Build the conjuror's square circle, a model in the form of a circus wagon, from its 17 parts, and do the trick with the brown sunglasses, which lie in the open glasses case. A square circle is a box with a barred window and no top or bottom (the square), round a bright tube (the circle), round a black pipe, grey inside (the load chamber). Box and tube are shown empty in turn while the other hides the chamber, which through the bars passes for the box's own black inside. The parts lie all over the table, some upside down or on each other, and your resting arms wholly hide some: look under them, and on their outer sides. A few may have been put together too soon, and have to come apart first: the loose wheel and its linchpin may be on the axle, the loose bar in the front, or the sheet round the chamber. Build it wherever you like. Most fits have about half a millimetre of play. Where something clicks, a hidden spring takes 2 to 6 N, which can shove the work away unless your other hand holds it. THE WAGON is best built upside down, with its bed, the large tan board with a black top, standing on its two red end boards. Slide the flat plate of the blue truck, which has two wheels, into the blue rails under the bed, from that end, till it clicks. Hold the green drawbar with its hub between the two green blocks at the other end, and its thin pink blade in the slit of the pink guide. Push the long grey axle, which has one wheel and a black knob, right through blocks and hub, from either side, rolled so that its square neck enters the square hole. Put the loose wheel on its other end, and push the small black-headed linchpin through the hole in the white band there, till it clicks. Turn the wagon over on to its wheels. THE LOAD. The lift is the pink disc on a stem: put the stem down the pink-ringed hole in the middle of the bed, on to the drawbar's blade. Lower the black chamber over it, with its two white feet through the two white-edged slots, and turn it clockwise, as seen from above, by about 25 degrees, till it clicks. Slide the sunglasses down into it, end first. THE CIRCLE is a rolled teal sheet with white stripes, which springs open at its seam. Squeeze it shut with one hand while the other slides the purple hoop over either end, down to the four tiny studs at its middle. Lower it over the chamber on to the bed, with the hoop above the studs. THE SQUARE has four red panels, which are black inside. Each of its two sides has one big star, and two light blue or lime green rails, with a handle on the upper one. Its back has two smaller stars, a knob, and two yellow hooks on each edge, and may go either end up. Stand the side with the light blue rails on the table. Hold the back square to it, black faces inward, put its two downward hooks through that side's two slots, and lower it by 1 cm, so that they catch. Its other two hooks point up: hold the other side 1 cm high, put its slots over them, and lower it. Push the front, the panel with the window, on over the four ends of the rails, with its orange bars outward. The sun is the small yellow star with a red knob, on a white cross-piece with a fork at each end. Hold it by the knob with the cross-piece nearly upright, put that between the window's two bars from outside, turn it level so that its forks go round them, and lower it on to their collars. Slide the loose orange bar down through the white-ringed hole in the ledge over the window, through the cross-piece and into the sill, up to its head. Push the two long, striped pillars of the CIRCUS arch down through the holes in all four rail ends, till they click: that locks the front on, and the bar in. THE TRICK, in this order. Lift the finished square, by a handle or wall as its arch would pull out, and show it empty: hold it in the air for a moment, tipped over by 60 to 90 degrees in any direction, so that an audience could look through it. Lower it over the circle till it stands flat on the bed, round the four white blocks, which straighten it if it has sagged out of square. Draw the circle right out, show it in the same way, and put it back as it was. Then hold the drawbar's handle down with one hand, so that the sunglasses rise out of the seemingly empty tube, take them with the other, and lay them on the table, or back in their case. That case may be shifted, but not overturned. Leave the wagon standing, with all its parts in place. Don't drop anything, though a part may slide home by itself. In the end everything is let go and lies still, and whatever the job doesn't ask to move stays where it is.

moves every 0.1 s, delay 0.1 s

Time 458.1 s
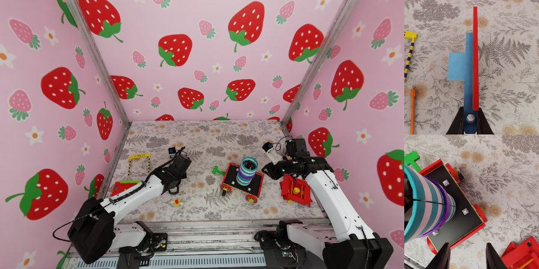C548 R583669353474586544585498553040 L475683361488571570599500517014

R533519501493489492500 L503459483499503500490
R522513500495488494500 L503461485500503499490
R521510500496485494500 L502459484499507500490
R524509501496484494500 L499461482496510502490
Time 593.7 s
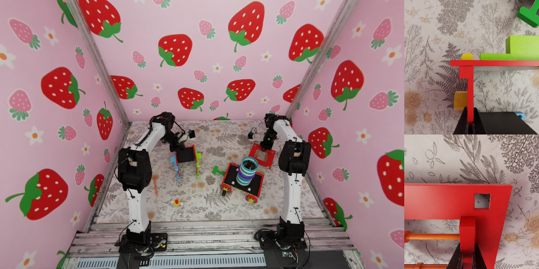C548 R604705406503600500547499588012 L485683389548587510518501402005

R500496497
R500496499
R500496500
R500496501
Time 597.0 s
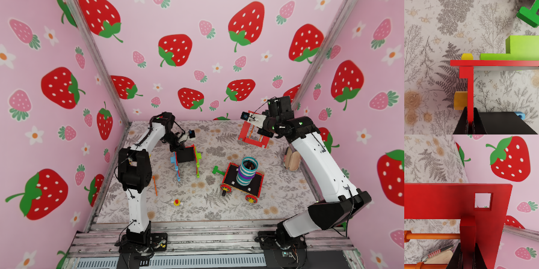C548 R570628388500562579527424559012 L485683389548587510518501402005

R465494496512502497490
R465494495512502497490
R465493495512502498490
R464492494512503498490
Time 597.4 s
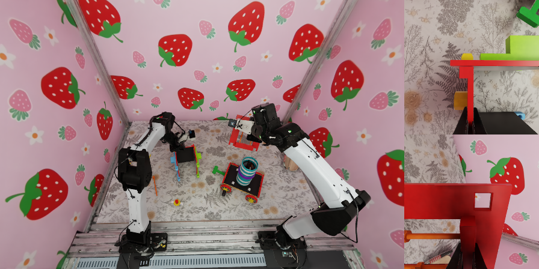C548 R559628383499558582521420557012 L485683389548587510518501402005

R464493493512503499490
R464494493512503499490
R463496494511503498490
R463497494511503498490
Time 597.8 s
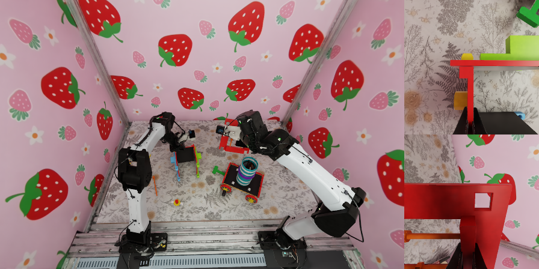C548 R546626376496552585516416552012 L485683389548587510518501402005

R460501495511503498490
R458503495511503498490
R459504495511503499490
R459509495511503499490
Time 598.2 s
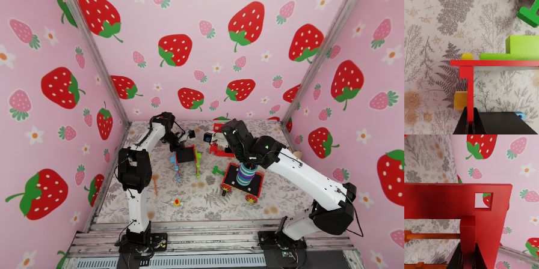C548 R534626371494547588510412547012 L485683389548587510518501402005

R460513494512503499490
R462517494512502499490
R464524495513502500490
R465527497514502500490
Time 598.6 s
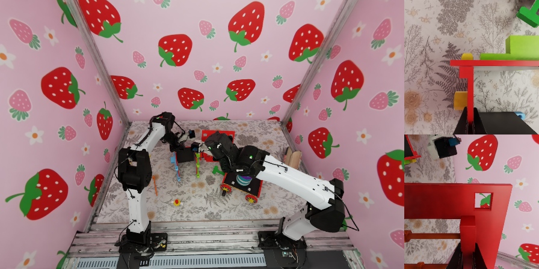C548 R521632365492541591505409541012 L485683389548587510518501402005

R467528497514503501490
R468529498514502502490
R471531498514502503490
R473532498514502503490
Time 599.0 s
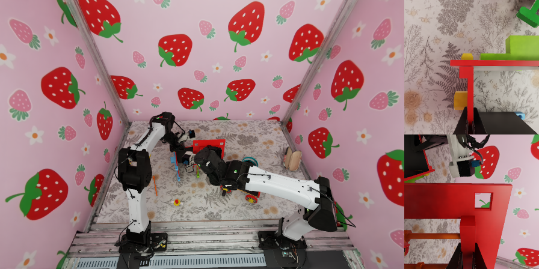C548 R514642362491534593501406534012 L485683389548587510518501402005

R473532497515502503490
R474532496515502504490
R478527497513502504490
R480526497513502505490
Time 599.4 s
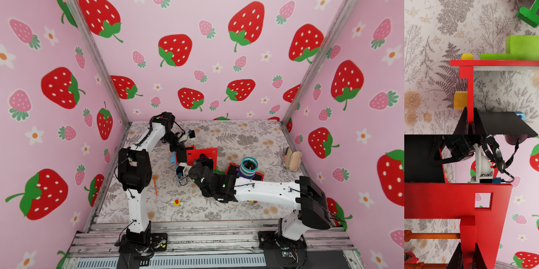C548 R506657359488525596497403525012 L485683389548587510518501402005

R481525496513503505490
R483528494512502505490
R484529493511502504490
R487526494511502505490
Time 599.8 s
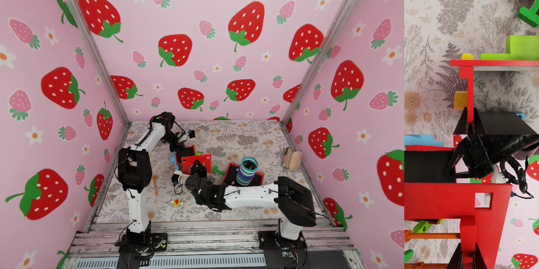C548 R500665358486518597496402518012 L485683389548587510518501402005

R488523494510503505490
R490522494510503505490
R491522493509502504490
R494521494508502504490
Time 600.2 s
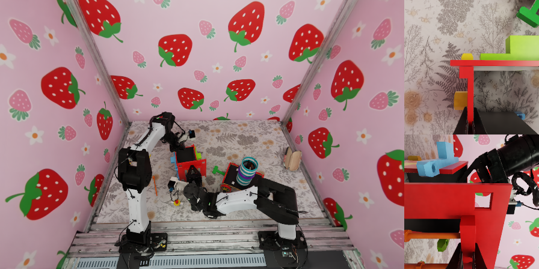C548 R495673357484511598496401511012 L485683389548587510518501402005

R496520494507502504490
R498517494506503504490
R499516494506503504490
R500515494505503503490
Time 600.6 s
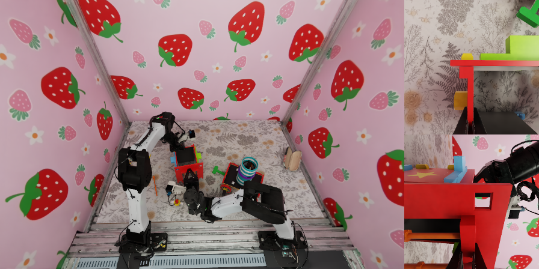C548 R492679356483506598497400505012 L485683389548587510518501402005

R502511496504503503490
R503509496503503503490
R502508496503502504490
R501512495503502503490
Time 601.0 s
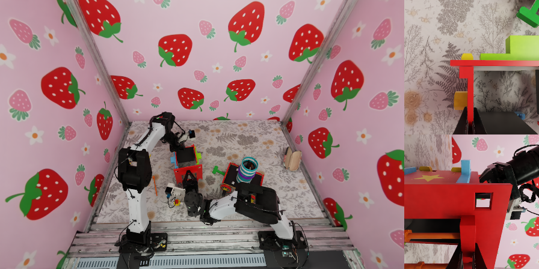C548 R491681355483503598497400503012 L485683389548587510518501402005

R500515495503502502490
R500514495503502502490
R501509496503502503490
R502504497502503504490
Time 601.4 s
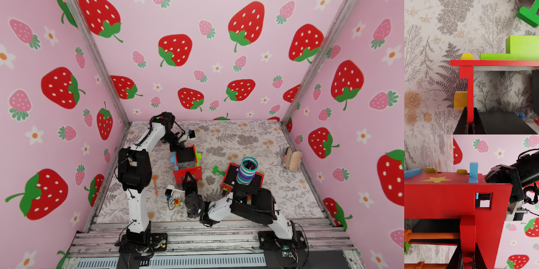C548 R490684354482502598495400501012 L485683389548587510518501402005

R502502497502503504490
R503503497502503504490
R503504497502502504490
R503504498501502503490
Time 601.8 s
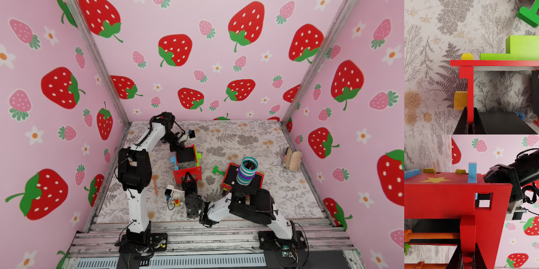C548 R490684354483501599497400500012 L485683389548587510518501402005

R503501499501502503490
R502498499
hold
hold
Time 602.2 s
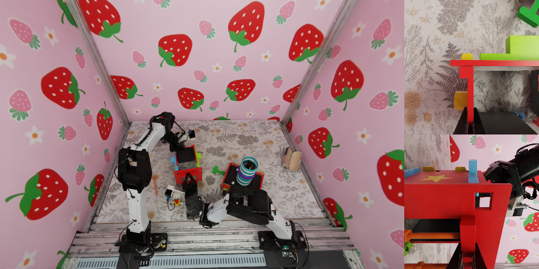C548 R491684354485499599500400499012 L485683389548587510518501402005

hold
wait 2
R499502504
R499502507
R499502508
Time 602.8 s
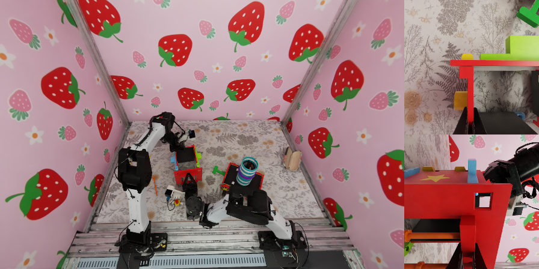C548 R491685353485499599500400499012 L485683389548587510518501402005

R498502510
R498503511
R498503513
R499503510
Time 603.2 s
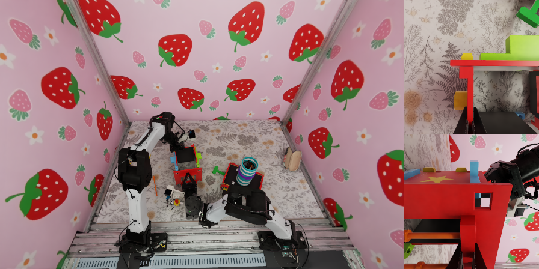C548 R490685354485499599500400499012 L485683389548587510518501402005

R499501508
R499500506
R499500505
R499500505
R499500505
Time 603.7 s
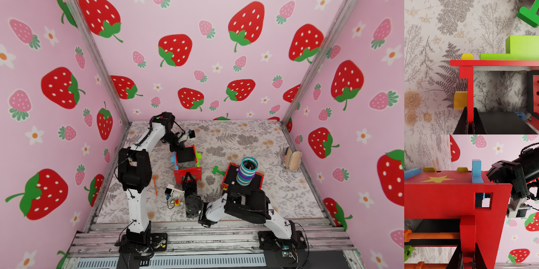C548 R490686355485499599499400499012 L485683389548587510518501402005

R500500505
R500500503
hold
hold
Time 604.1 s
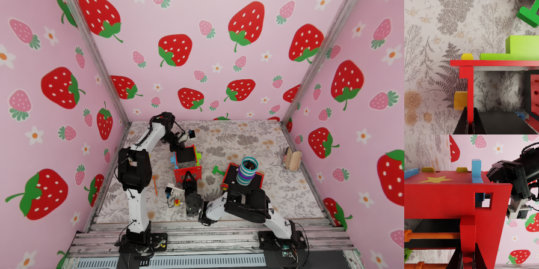C548 R490686357485499599499400499012 L485683389548587510518501402005

hold
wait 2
R499499502
R499499505
R498499507
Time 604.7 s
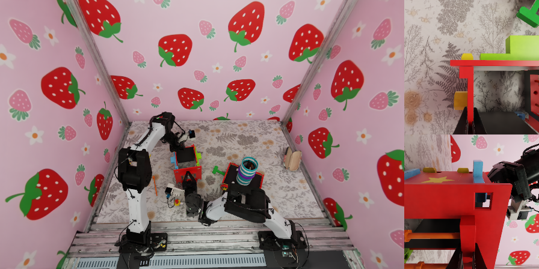C548 R490686357485499599499400499012 L485683389548587510518501402005

R499500508
R499501508500499500490
R499503508
R499502506
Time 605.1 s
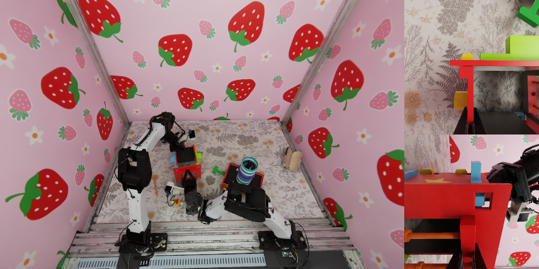C548 R489686359484499599499400499012 L485683389548587510518501402005

R500501505
R499500502
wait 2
R501499504 L502501496498500500500
R503499506500502501490 L504502492496501499500
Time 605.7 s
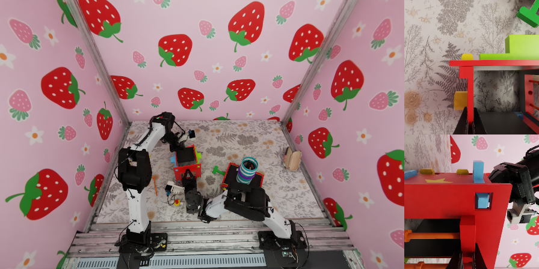C548 R489686360484500599499400499012 L485683389548587510518501402005

R503499508 L504502492497501499500
R502499509 L504502494497501499500
R501499509 L504502494497501499500
R500499508 L504502494497501499500
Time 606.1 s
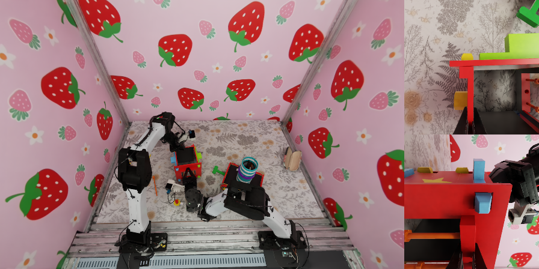C548 R490686362485500599499400499012 L485683389548587509518501402005

R499499508 L504502494497501499500
R499499508501499501490 L504502494497501499500
R499499504 L502501497498500499500
R499500501 L501500499500500500500
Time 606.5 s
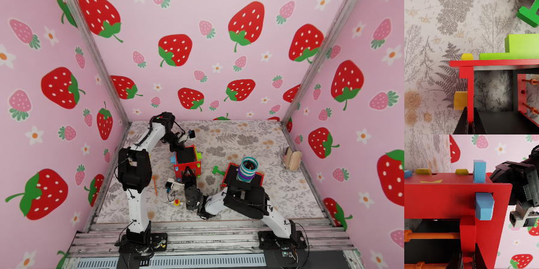C548 R489686364484500599499400499012 L485683389548587510518501402005

R499500499500499500490 L499500502501500500500
R499500499 L499500502
hold
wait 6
R500500499500500500530 L500500501501500500530
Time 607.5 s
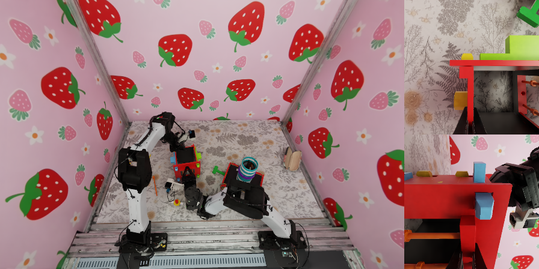C548 R488686364483499599499400499012 L485683389548587510518501402005

R500500499500500500530 L500500501501500500530
R501500499500500500523 L499500501501500500519
hold
hold
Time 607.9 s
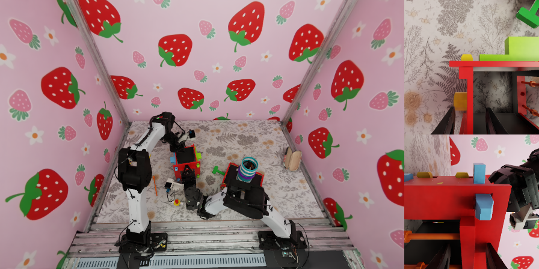C548 R488686364483500598499400499040 L485682389549587509518501402034

hold
R502500496 L497497499
R503500492 L495493498
R504500488 L493487498
R504498485 L492483498
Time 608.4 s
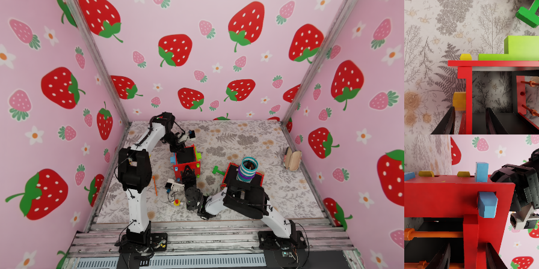C548 R489687363482500598498400500040 L485683388549587509518500402034

R503496484 L490480500
R504493486500502502500 L490478502
R505491488501503503500 L492479502
R505490490501503503500 L493481501
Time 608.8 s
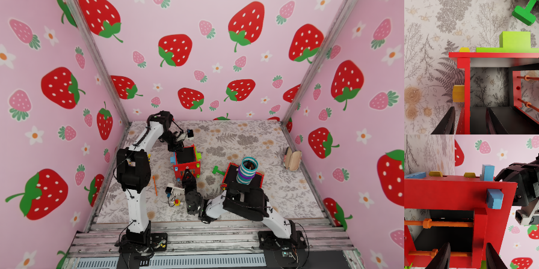C548 R489689359482501598496400500040 L482679388548587509518500402034

R505489490501502503500 L494483500
R505490490501502503500 L494483501
R505489491501502502500 L495484501
R503488493501502503500 L496486502
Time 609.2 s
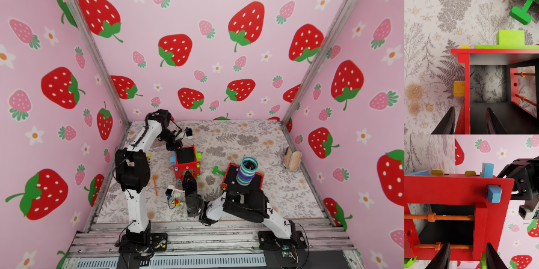C548 R489689356482501598497400500040 L481677387548587508518499402034

R503488496501502503500 L497489502
R503489497501502502500 L498490502
R503489497 L498490503
R502489497 L498490503
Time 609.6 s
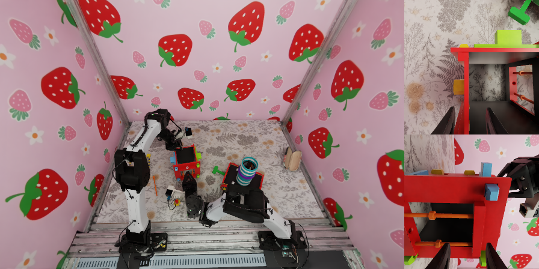C548 R490689356482500598498400500040 L480676387548587508518499402034

R502491497 L498491503
R501494498 L499494502
L500497501
hold
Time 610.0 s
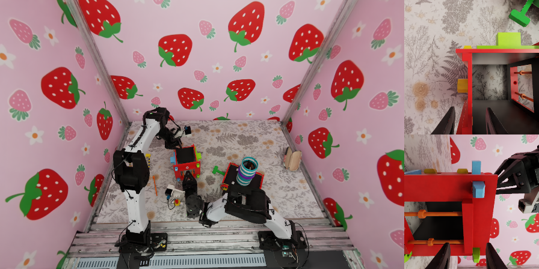C548 R490686355484499599500400499040 L480674388549587510518502402034

hold
hold
hold
R504489502493496501500
R509478504487493503500
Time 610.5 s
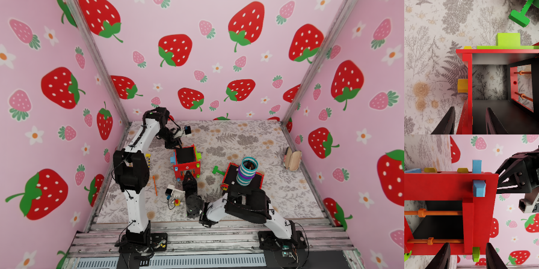C548 R491686355484500599498400500040 L480674388549587510518502402034

R512468506482490505500
R510468508479488506500
R511488509476487502500
R511507507474485498500
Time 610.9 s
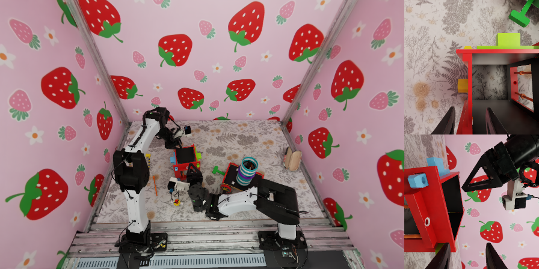C548 R494668356475509596509401512040 L480674388549587510518502402034

R509517504472484497500
R509517502472484498500
R509515501472484500500
R507510500473484502500
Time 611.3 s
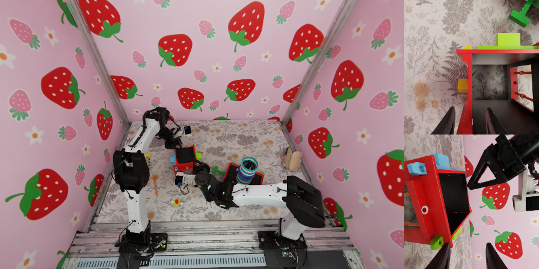C548 R500668358461533586505407537040 L480674388549587510518502402034

R506507500473484503500
R504505499473484504500
R505505498473484505500
R505506497473484505500
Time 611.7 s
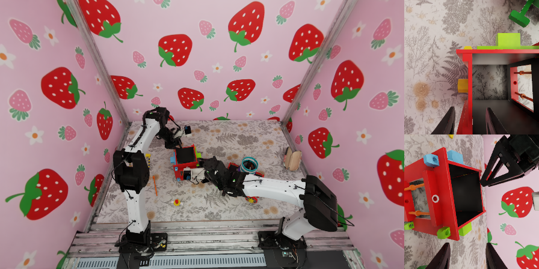C548 R503668360452548573502417555040 L480674388549587510518502402034

R505507495472483505500
R505505494473483506500
R504504493475484506500 L500490490498498503500
R503504491477486505500 L500478481497496506500
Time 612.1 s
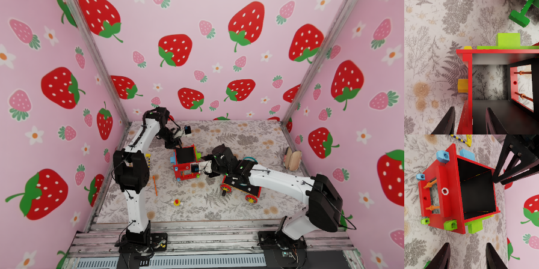C548 R508670362441561552496433575040 L480673388549587510518502402034

R502502491479487505500 L498468473496494509500
R499502492484489504500 L498470476498495509500
R501506494484490503500 L496472469498493511500
R502509495483489502500 L493477462496490513500
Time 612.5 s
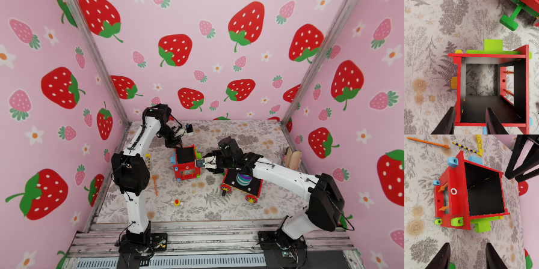C548 R509669361434564539493443582040 L481666383545589510520501402034

R504509498482489502500 L492480456495488515500
R505509499481488502500 L492486451495487516500
R506509496480488503500 L490493449495486517500
R506509495480487503500 L488499450495484517500
